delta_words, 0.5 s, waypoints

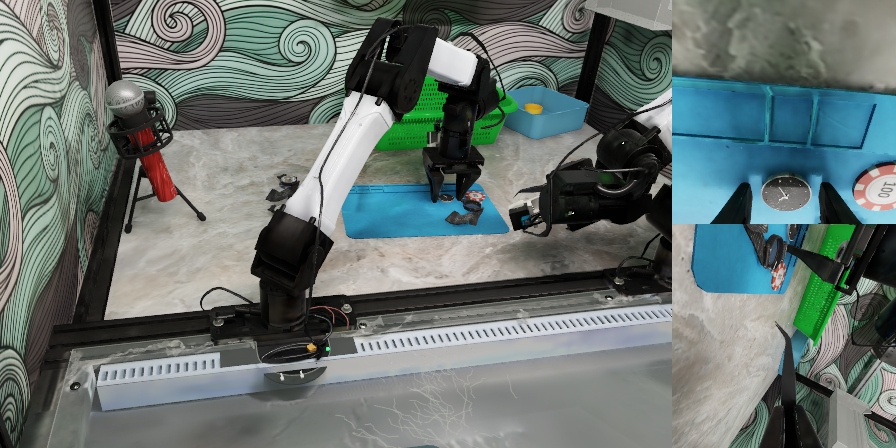R 373 463 909, -16 35 92, -36 -89 28, 8. L 224 542 1034, -2 100 4, 98 1 17, 46. Camera 557, 1 51 86, 100 -2 0

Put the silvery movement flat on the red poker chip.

R right 0 close 8 L right 0 tipaway 0 close 17
